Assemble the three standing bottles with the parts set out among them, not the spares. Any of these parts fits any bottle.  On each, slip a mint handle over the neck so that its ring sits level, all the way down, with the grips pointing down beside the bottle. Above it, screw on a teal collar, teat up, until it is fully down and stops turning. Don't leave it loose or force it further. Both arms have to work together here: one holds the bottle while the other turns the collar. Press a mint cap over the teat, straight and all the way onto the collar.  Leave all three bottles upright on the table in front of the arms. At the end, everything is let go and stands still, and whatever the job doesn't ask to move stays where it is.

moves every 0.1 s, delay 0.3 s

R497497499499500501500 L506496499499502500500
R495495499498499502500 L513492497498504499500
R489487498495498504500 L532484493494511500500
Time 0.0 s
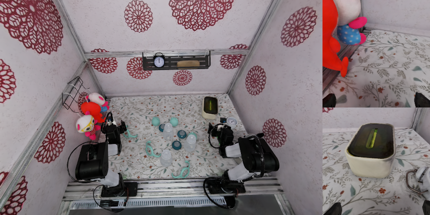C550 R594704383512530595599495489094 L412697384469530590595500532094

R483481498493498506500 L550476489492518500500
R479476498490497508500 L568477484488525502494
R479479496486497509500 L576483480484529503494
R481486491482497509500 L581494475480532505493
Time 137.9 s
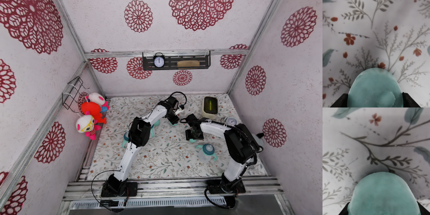C550 R551716365503598520600496504067 L521716402534592520552499415064

R501409461511510507490 L444404476505504499500
R505420446507512506490 L438403475506504498490
R508426439504513506490 L439411473506505498490
R517440430501514505490 L439424467505505499504
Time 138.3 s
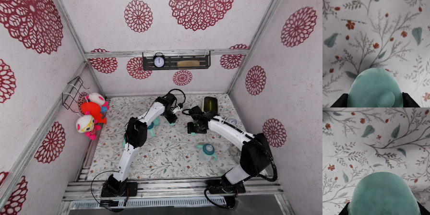C550 R549691361497594533600503500067 L512701396532593518550500413064

R525451423498514503490 L439434461503505500500
R536479422495514499490 L435445455501503500490
R542501424494514496490 L432452451499501499490
R538516444494512495490 L436478451496500498504
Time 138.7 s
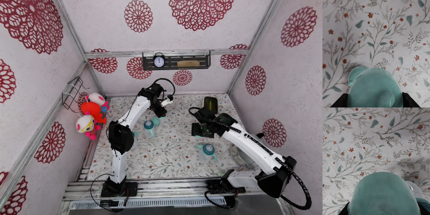C550 R551669339493592538599511491067 L491674389533591525549506413064

R531522462495511496490 L443500454495499497500
R518513483498509497490 L461514463494501498490
R510506493500506499490 L477515475496502498490
R505499497501504500490 L492503489500503497504
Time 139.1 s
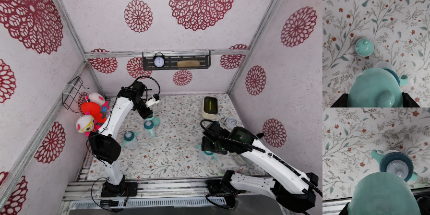C550 R561673322499595533598507483067 L470670375532592522553502415064

R505498498502503500490 L497495493502502497500
R505498498 L499487497504502497490
R505498498 L499486496504501497490
R504499498 L498486496504501497504
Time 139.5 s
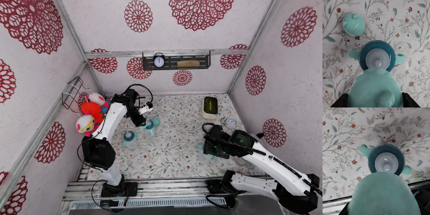C550 R561674321501595532598506480066 L467676372531593516552497415064

R503499499 L498486496504501497500
L498488496503501497490
L499493497
L500499498500501499504
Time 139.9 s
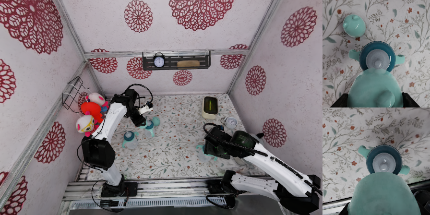C550 R562673321501594533597506478066 L467673372533592519552499415064

L500502499
L500503499499500500490
L500502499
L499502499499499500504
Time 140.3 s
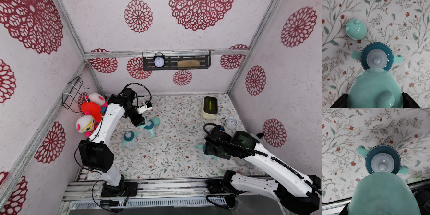C550 R562673321502594534597506478066 L467672371535592520551500414064

hold
L500501500499499500490
hold
L500500500500500500504
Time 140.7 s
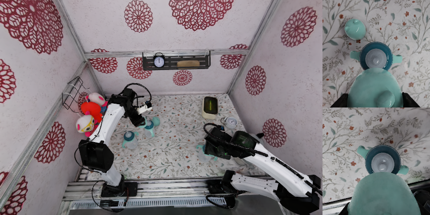C550 R562673321502594534597506478066 L466672371535592520551499414064

R501502504496499499490 L501497501
R502503508493499497490 L502494501500500500490
R504505514489499496490 L508493504
R502506518486498496490 L515491508500500500504
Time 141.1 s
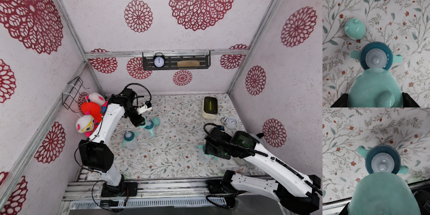C550 R563674321502594533597505478066 L466672371535592519551499414064

R499506520490496499490 L523496512
R496506519496495502490 L528503514499500501490
R494511512500494504490 L526506514500499501490
R494517508502496504490 L521504517502498501504
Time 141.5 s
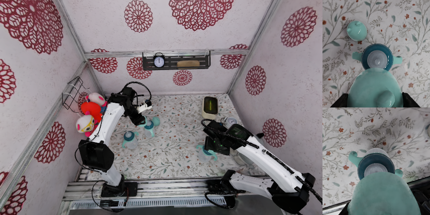C550 R566677327511597521596495474066 L469669373536591521551500414064

R495524503500497503490 L514509517504498501500
R496523502500498503490 L510514517505498501490
R496518501501499504490 L506522512504499501490
R496514501501499504490 L504528507502499502504
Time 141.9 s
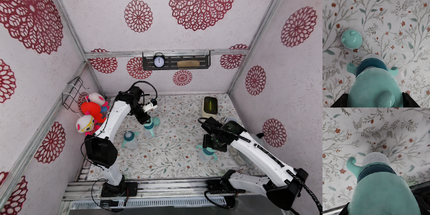C550 R566682329510597520597494478066 L475672375536591519551498414064

R496512500500499504490 L503523506
R497512498498499503490 L503515506503500501490
R497513494496499502490 L503510505503500501490
R499516490492500500490 L501510503502500502504
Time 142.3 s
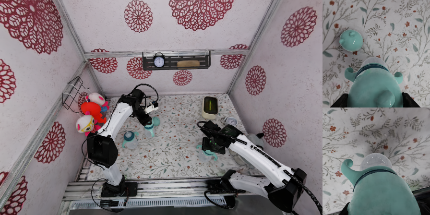C550 R566688329510597521597495478066 L476680375535592518552497415064

R500516489492500499490 L499512500500500503500
R500514491492500499490 L496515497498500505490
R501510492494500499490 L494518496496499506490
R500506494496500500490 L492521495494499507504
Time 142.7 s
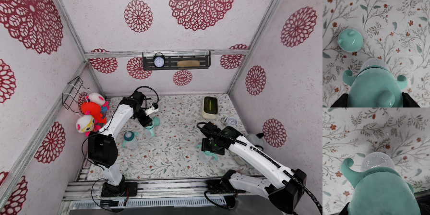C550 R565689329508597521598497479066 L476683377536591520552498415064

R500498496497500500490 L493520495495500507500
R500491498499500500490 L495518496495500506490
R499488498 L498510498497500504490
R499486499 L500504499499500503504
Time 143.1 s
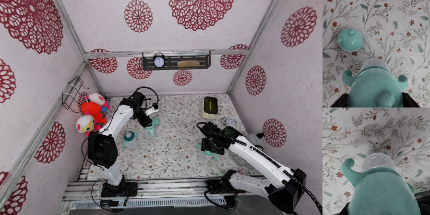C550 R565689329508597522598497479066 L476684376535592519552498415064

R498488501 L501497500500501502500
R498492501 L502489501501501501490
R498494501 L501486501
R497495502 L502483503502501501504
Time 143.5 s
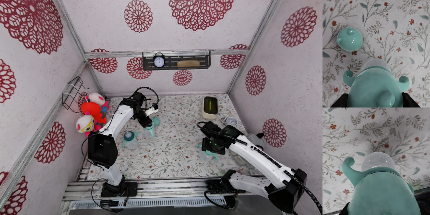C550 R565687329509598520598496479066 L476684376535592519552497415064

R497495502 L503487504
R497494503 L503492503502501501490
R497495502 L502496503
R498497501 L503496503502501501504
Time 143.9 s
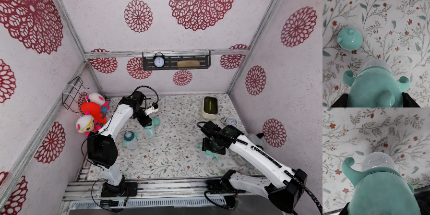C550 R565687328509598520598495479066 L476681376535592519552497415064

L503496504
L503496504502501501490
L502496504
L501497504501500501504
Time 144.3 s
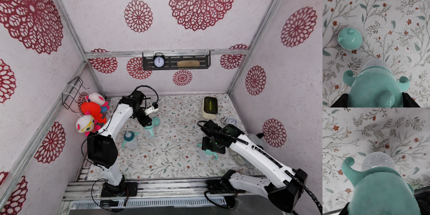C550 R565686329508597521598496479066 L475681375535592518552497415064

L500501502
L500502501500500501490
L500503500
L501502500500500500504
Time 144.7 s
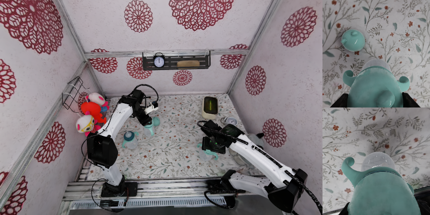C550 R565686329508597521598496479066 L475679377534592520552499415064

hold
L501502499500500500490
hold
L500501500500500500504
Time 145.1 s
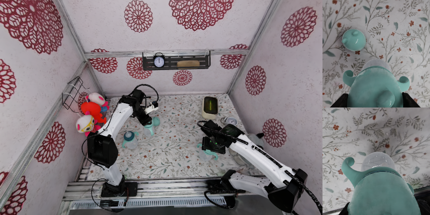C550 R565686329508598520598496479066 L475679377534592520552499415064

hold
L500501500500500500490
R499502502 L500503502
R498504503501500501490 L500504503501500499504
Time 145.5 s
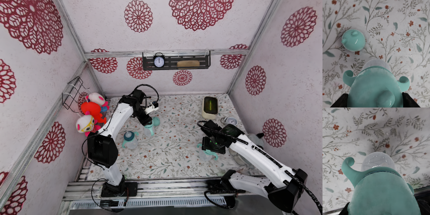C550 R565686329508598520598497479066 L476679377534592520552499415064

R498508502 L500509502
R499513501 L500513501500500500490
R501515499 L500511500
R502515497499500500490 L500507501501500499504
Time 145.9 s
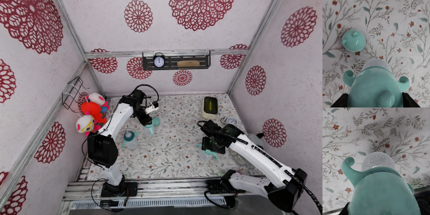C550 R564686329508598521598497479066 L476681377534592520552500415064

R502510498 L500503501
R502506498 L499501499500500500490
R502505498500500500517 L499501498500500500520
R502504498500500500517 L499501498500500500520
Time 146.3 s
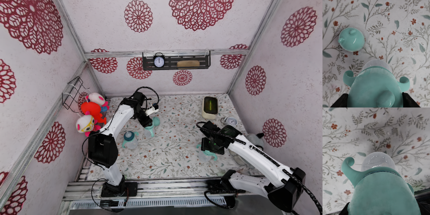C550 R564689329508598520598496479066 L476684377534592520552499415064

R503495497500500499512 L498494497499500500514
R502486496 L497485496
R502468496501499500500 L498469497500499500500
R502453496502498501500 L500453499502497499500
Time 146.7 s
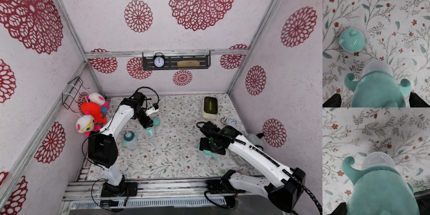C550 R564689329507598520598497479082 L476684377534592520552499415082

R506448500506495501500 L512452508502491498500
R511450501507493501500 L523460514501485497500
R513465521509489501500 L532489529496479498500
R513476542512485503500 L533514542493475499500
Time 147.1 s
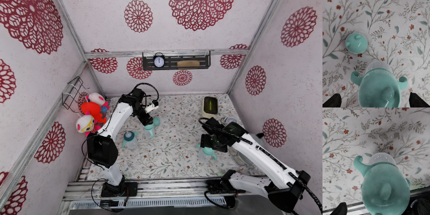C550 R563675330502596527598503480082 L477672379536590526554503416082

R502494547511484506500 L521541551489472502500
R487504547510482509500 L511555553488472505500
R483507531506484507500 L498562541488474508500
R488507517503489504500 L490565528488477510500
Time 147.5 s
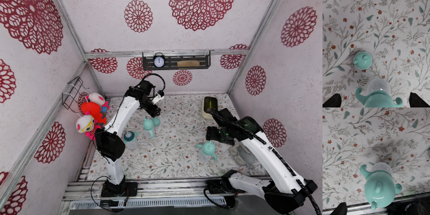C550 R569666339498593536598508484082 L489672391533590529568499426082

R494504508502493502500 L482560512490481511500
R496504505501496501500 L480553507493485510500
R498504503 L482539500495489507500
R499504503 L485531496495492505500
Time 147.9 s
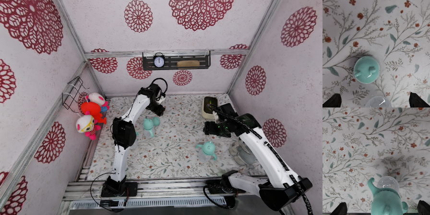C550 R565667346488591539599514496082 L488695401519596521582497443082

R499504503 L490519498497494504500
R499504503 L492510501499496503500
R499502502 L494505502500497502500
L494505501499497502500
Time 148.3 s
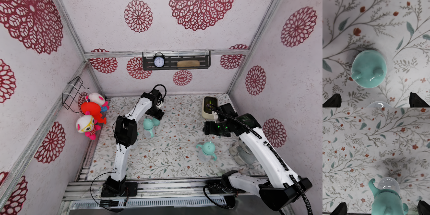C550 R565667346488591539599514498082 L485704399512598517586498449082

L494505500498497502500
L494505500498498502500
L494504500
L495504499
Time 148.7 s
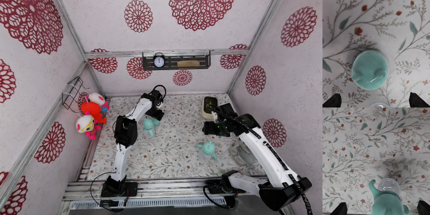C550 R564667347487591540599514498082 L485705400512598518586499450082

L496502500
L497499501
L499498501
L500498501
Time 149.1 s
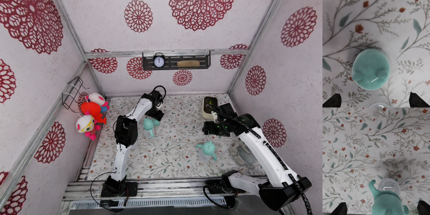C550 R564668347487591539599514498082 L484706399510598516587499451082

L501498501
hold
hold
hold
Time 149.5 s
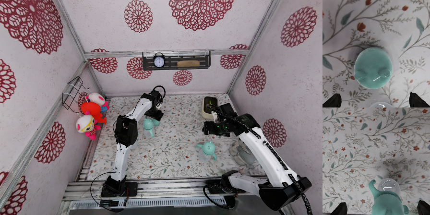C550 R564668347487591539599514498082 L483706399510598516587499451082

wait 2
L502506505502500499500
L503512510504500498500
L503526512504500498500
L502541512
L501545509500500500500
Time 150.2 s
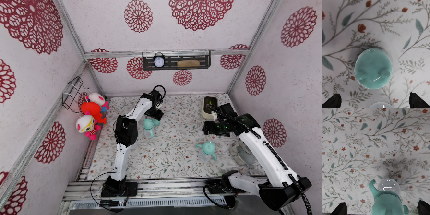C550 R564668347487591539599514498082 L484706401511598518587500451082

L501544506499500500500
L501531503
L500520501500500500500
L500510501
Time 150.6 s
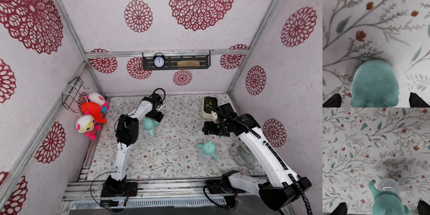C550 R564668347487591539599514498082 L484718403510598517587499451082

L500507500
L499507498
L499507497
L499507496498500501474
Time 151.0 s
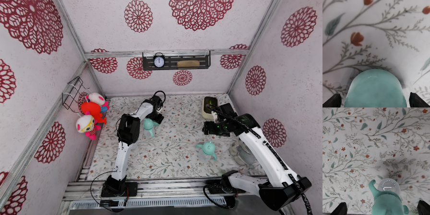C550 R564668347487591539599514498082 L484721403511598518587499451082

L499506497498500501474
L499505497499500501486
L499505497499500500492
L499505497499500501492
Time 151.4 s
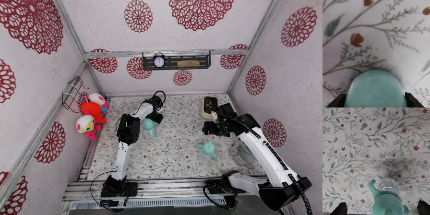C550 R564668347487591539599514498082 L484722403511598518587499451065

L499505497499500501492
L499499497
L499494497
L498475499499498500490
L498456500499497499490
L496433510502487494490
L494418518505478490490
L485411510505470485490
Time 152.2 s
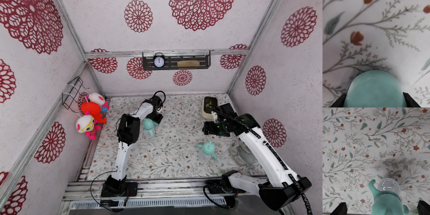C550 R564668347487591539599514498082 L484719402510598516588499452064

L480407500504466482490
L476406480503467481490
L477394470507468480490
L477394457510471481490
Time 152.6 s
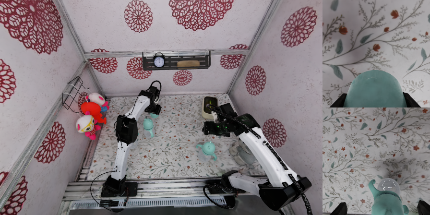C550 R564668347487591539599514498082 L480700408514596524597492475064

L475404447509474483490
L472429437506478489490
L469449433503482494490
L466471425498486501490
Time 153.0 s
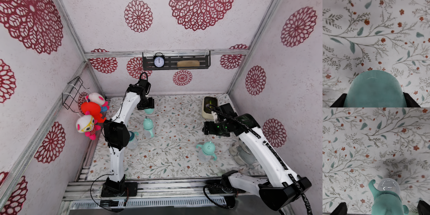C550 R564668347487591539599514498082 L471673397519592535597478505064

L463481422496489506490
L460493420493492511490
L458502419491494514490
L459513428490496515490
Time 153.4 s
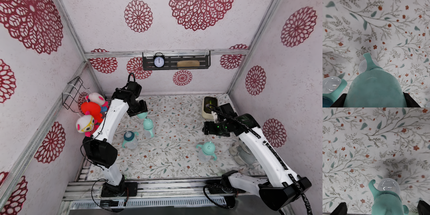C550 R564668347487591539599514498082 L460665372514593534595478522064

L461521437490497515490
L472517457493499511490
L481510473497500507490
L489498488501501503490
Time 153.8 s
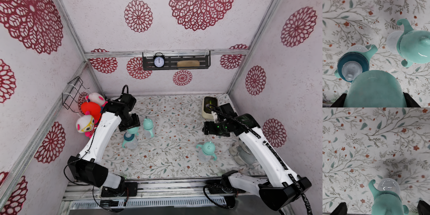C550 R564668347487591539599514498082 L450671351501597522596493527064

L493493494503501502490
L495489497505501501490
L496488497505501501490
L496488497505501500490
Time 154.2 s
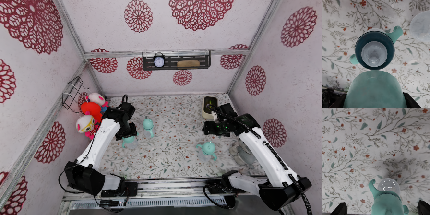C550 R564668347487591539599514498082 L446676345495599515596500529064

L497488497504501500490
L497490498504501500490
L498493499
L499496500
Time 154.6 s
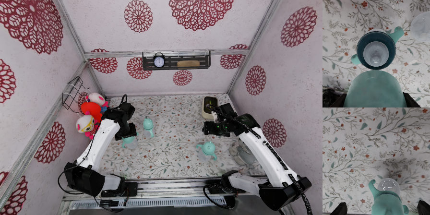C550 R564668347487591539599514498082 L445674345495598518596500528064

L499497501
L500498501
L500498501
hold
